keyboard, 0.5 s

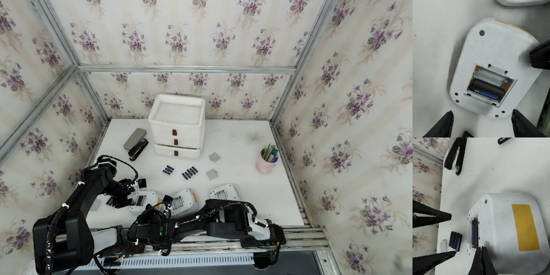R -229 817 270, -44 47 77, 64 76 -11, 0. L -308 809 311, 33 94 9, 27 0 -96, 60. Camera 882, 3 77 64, 100 -3 0

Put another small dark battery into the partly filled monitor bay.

L> a25 f6 s6 k3 q41 j1
